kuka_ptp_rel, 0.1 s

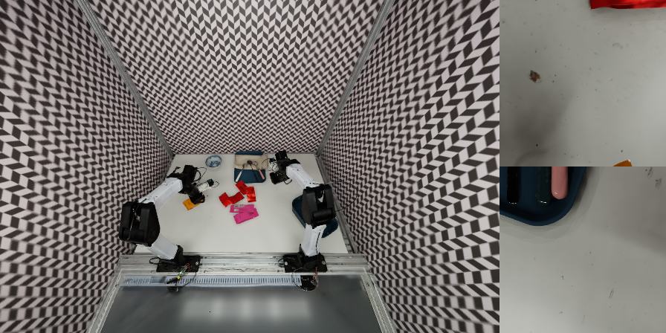R joints 11 108 86 -47 -6 -9, 422 -198 110, 30 16 -94, 37 -93 -4, 31. L joints -7 93 66 -53 7 48, 317 243 91, 14 -15 -98, -83 -56 -3, 53. Camera -112 -53 899, 63 1 -78, 0 -100 -1

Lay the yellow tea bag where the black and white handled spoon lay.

R: PTP_REL {A1 0.79, A2 1.63, A3 2.11, A4 -0.29, A5 0.43, A6 0.91}
R: GRIP(31.6)
L: PTP_REL {A1 1.83, A2 -0.18, A3 -0.17, A4 -0.08, A5 0.16, A6 0.84}
L: GRIP(11.9)
